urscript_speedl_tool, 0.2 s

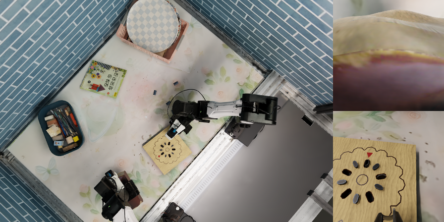R 15 1219 8, -57 57 -59, -72 -1 69, 11. L -184 1185 -246, 0 100 -1, 83 0 55, 74. Camera 1283, 0 100 9, 100 0 0

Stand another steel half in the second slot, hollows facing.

speedl(in_tool([0.003, -0.012, 0.047, 0.14, -0.01, -0.01]), a=5) # right
rq_move(231) # right
speedl(in_tool([0.000, 0.000, 0.000, 0.00, 0.00, 0.00]), a=5) # left
rq_move(163) # left
